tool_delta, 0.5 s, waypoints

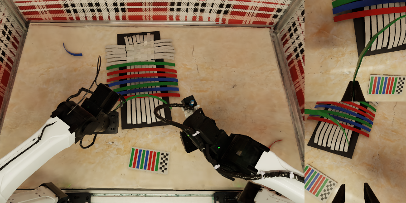R 117 695 221, -24 78 58, 92 -1 39, 31. L -135 738 244, 12 95 28, 99 -11 -5, 1. Camera 859, 1 92 40, 100 -1 0

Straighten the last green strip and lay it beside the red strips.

R500500500500500500501 L493523498494503523499
